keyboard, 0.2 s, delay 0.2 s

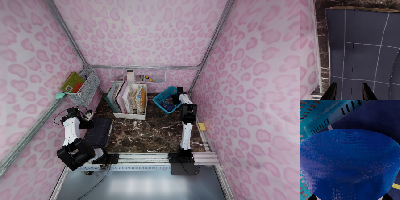R 258 829 687, -20 87 46, 25 50 -83, 61. L -505 731 329, -8 97 23, 100 8 1, 37. Camera 884, -1 76 64, 100 1 0

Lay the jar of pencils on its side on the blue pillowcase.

R> x41
